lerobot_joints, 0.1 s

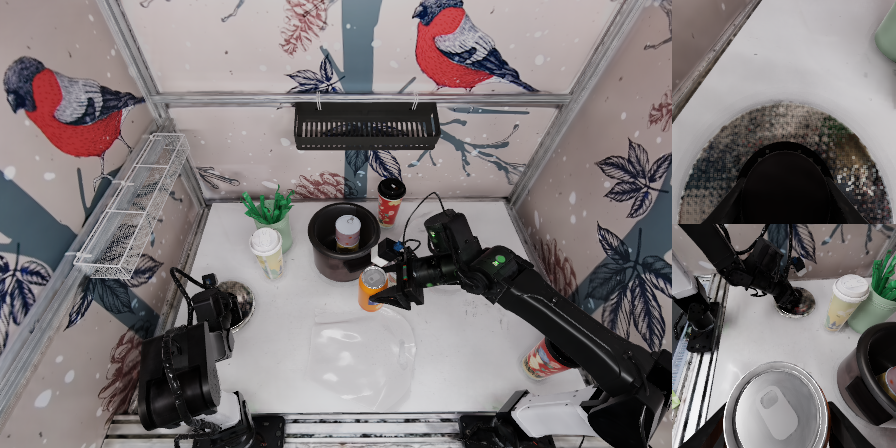R joints 37 80 78 -43 -37 -30, 232 0 300, 8 84 -54, 99 -10 -1, 63. L joints 20 86 17 31 2 0, 317 406 39, 74 23 -63, 30 -95 1, 49. Camera -105 87 908, 63 0 -77, 0 -100 0
{"right_j1.pos": 36.9, "right_j2.pos": 79.8, "right_j3.pos": 77.8, "right_j4.pos": -42.6, "right_j5.pos": -37.4, "right_j6.pos": -30.4, "right_grip.pos": 69, "left_j1.pos": 19.6, "left_j2.pos": 85.9, "left_j3.pos": 16.7, "left_j4.pos": 30.6, "left_j5.pos": 1.7, "left_j6.pos": 0.5, "left_grip.pos": 55}

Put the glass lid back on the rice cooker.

{"right_j1.pos": 36.9, "right_j2.pos": 79.8, "right_j3.pos": 77.8, "right_j4.pos": -42.6, "right_j5.pos": -37.4, "right_j6.pos": -30.4, "right_grip.pos": 24, "left_j1.pos": 19.4, "left_j2.pos": 77.5, "left_j3.pos": 19.7, "left_j4.pos": 14.4, "left_j5.pos": 1.4, "left_j6.pos": 0.7, "left_grip.pos": 8}
